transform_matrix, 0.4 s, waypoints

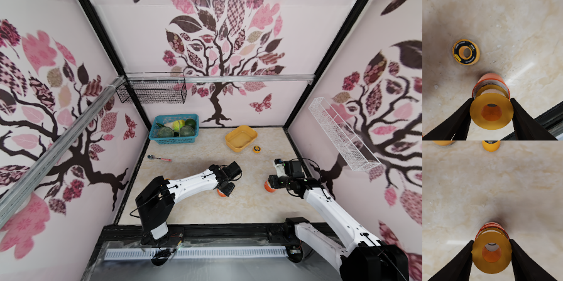R 241 -292 84, 47 3 -88, 6 -100 -1, 57. L 211 -6 76, 19 -17 -97, -65 -76 0, 57. Camera -57 63 797, 64 0 -77, -1 -100 -1
right matrix: 0.881 0.057 0.471 0.241 0.048 -0.998 0.031 -0.292 0.472 -0.005 -0.882 0.084; gripper: 0.057
left matrix: 0.739 -0.646 0.193 0.211 -0.623 -0.764 -0.169 -0.006 0.257 0.005 -0.967 0.076; gripper: 0.057

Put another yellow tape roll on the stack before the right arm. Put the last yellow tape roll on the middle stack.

right matrix: 0.891 0.057 0.451 0.236 0.052 -0.998 0.023 -0.293 0.451 0.002 -0.892 0.077; gripper: 0.088
left matrix: 0.739 -0.649 0.182 0.213 -0.630 -0.761 -0.153 -0.005 0.238 -0.001 -0.971 0.069; gripper: 0.088
